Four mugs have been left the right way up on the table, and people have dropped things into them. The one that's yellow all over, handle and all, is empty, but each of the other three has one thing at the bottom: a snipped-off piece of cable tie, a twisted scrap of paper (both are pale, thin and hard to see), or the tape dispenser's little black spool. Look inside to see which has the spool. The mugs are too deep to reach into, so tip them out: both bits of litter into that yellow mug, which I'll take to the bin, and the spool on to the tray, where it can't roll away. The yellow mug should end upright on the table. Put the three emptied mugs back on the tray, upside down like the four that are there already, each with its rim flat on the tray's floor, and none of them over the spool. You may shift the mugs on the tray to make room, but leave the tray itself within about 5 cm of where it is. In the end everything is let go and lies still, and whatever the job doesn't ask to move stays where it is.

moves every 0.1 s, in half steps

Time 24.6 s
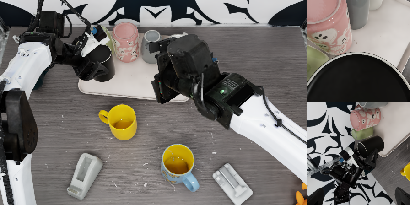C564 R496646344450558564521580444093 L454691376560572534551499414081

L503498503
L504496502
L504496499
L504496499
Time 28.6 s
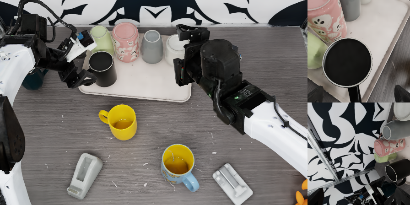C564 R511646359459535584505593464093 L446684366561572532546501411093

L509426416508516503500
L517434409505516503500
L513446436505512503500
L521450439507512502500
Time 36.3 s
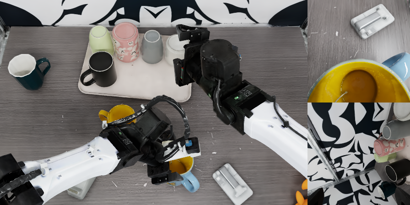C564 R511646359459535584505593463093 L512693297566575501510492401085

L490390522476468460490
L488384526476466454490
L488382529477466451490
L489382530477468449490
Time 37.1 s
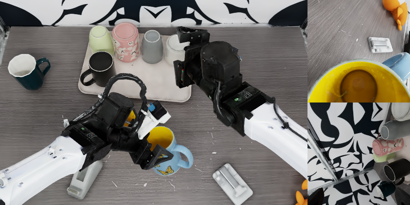C564 R512649356458537583506592462093 L501681306579560512545458421085

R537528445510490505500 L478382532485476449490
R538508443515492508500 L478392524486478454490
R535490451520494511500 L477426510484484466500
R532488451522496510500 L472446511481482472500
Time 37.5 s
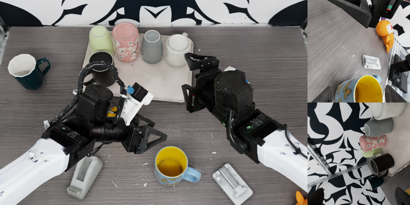C564 R518658345454537581506592462093 L498670311586546520546443432069

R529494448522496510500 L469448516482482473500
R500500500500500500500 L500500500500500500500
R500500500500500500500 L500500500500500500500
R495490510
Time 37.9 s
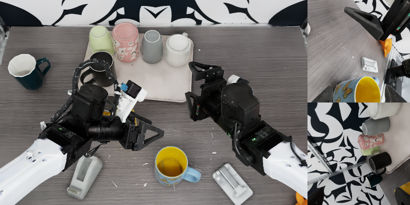C564 R520660341453535581506593463093 L497670312587545521547437438069

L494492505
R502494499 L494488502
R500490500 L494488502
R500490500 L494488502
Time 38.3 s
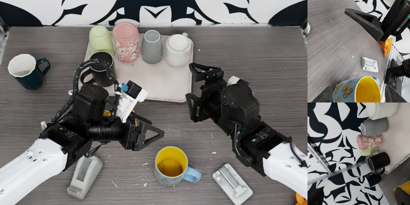C564 R520660341453536581506592462093 L497671312587545520547437438069

R500492500 L493488504
R500494500 L494488502
R498496501 L496488501
R498496501 L496488501
R498496501 L496488501
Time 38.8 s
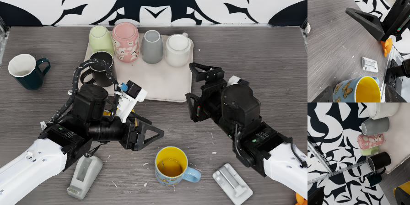C564 R520660341453535581506593463093 L497670312587545521547437438069

L498490501
L500494500
hold
hold
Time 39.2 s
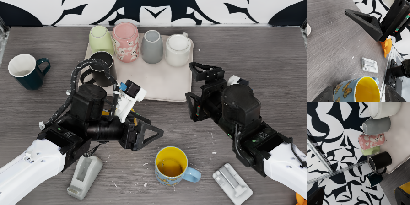C564 R520659341453534581505593463093 L496669312587544521547438437069

hold
hold
L495494491510500512525
L489492481519498526525
L480488459529498536513
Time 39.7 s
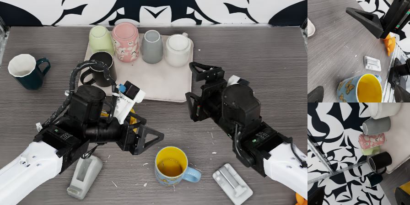C564 R520659341453534581505593464093 L495668310584548524551444435093

L479488442531500542500
L477506427529498546500
L476526423528496550500
L477538446517494541500
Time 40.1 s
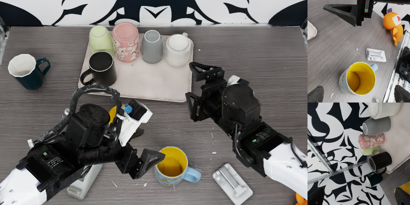C564 R520659341453534581505593464093 L495663297576556532556467424093

L481560456514492541500
L487572466513490539500
L493570464513492536500
L493552474512492529500
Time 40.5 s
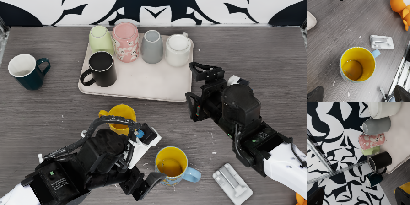C564 R520659341453534581505593464093 L495670289567565535559482422093

L492542491512490524500
L497538500513490521500
L499542498509492519500
L501542502507494518500
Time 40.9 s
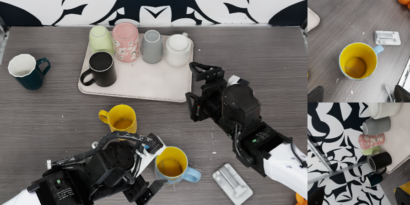C564 R520659341453534581505593464093 L495672288561568541561491422093

L501544502507494518500
L506540500507496518500
L507538499507498515500
L506532500506498513500
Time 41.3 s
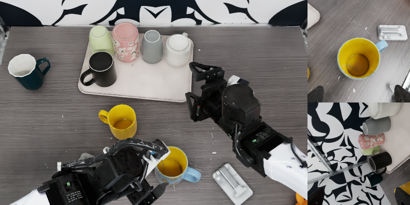C564 R520659341453534581505593464093 L496676287556571543562498422093

L503524503505496509500
L503520503504496507500
L503518503502498506500
L503518503
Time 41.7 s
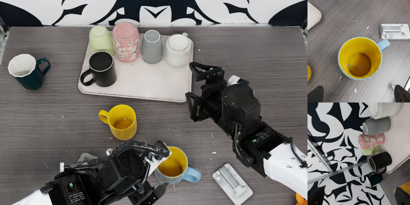C564 R520659341453534581505593464093 L496676287555571544562500422093

L504518502
L503516500
L502510499
L499506498
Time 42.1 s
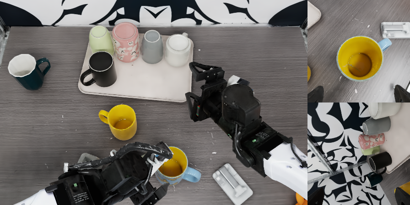C564 R520659341453534581505593464093 L497678288554572545563502422093

hold
hold
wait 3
R500500500500498500500 L515520511
R502502499503496500500 L530540519497500500500
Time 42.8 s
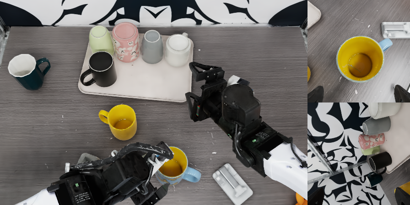C564 R520659341452534581505593464093 L498680288553572545563502422093

R503502497503494500500 L542556527
R507502496504494502500 L546554532
R510500496506494500500 L547536530501500492500
R511494498507494502500 L543522532501500489500
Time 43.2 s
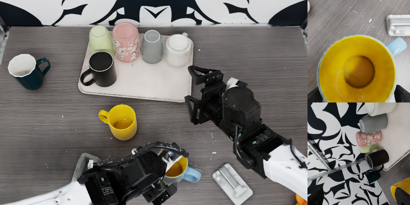C564 R519662340450535579506593463093 L503691291550575543563503422093

R512490495510496502500 L536514530501500489500
R512486495510496502500 L531510526501500492500
R512484492511496504500 L527506522501500492500
R513482494511496504500 L525500520501502492500
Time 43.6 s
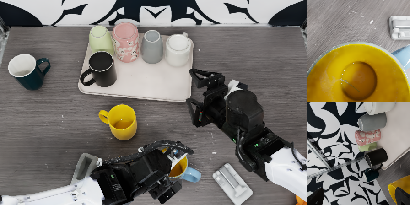C564 R520663338447534578506593464093 L506696294551574543563502422093

R513484494511496504500 L523496520501500492500
R513484494510496502500 L521494519502500493500
R512484492510496502500 L519490516502500493500
R513484491510496502500 L516486515502502493500
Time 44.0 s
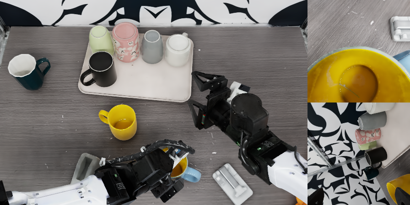C564 R522664337446532577506594465093 L508697295551574543563502422093

R513486491510496502500 L515482514502502493475
R513488491508496503500 L512484514500502494475
R513490491508496503500 L512484511500502494483
R512488490508496503500 L512484511500500494483
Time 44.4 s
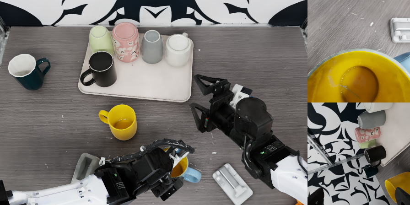C564 R523665335444531577505594466093 L508697295552574543563502422086

R514488488511496504500 L512466511500500494483
R512488487511496504500 L511446509
R512488487511496504500 L508428509498494489490
R511486488511496504500 L509410511497488479490
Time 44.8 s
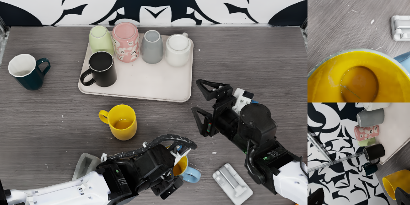C564 R524666333442529576505594467093 L507697295550577541563501422086

R511486485511496504500 L504398517496480464490
R511486485511496504500 L504390523494472453490
R510488484510496505500 L499392530491468447490
R511488485510498505500 L495400531489468444490
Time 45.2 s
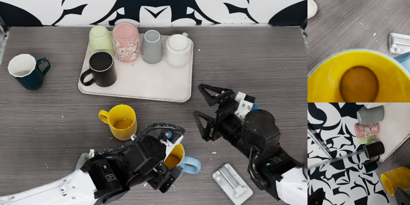C564 R525667330440527575504595469093 L505687298554572543572487432086

R510488484510498505500 L488408532487468445490
R508488485510498505500 L485410532486468444490
R507488483510496505500 L485406534487468442490
R504488483511496506500 L485402537489470441490
